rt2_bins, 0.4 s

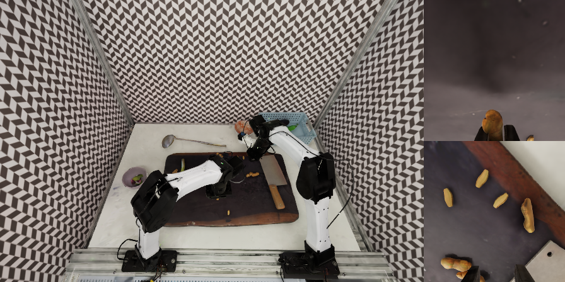R 427 -127 98, 11 11 -99, 73 -68 0, 31. L 235 49 80, 3 3 -100, 12 -99 -3, 13. Camera -101 74 865, 63 0 -77, 1 -100 1

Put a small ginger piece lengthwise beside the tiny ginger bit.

0 151 126 123 129 122 149 170 102 118 119 128 127 117 255
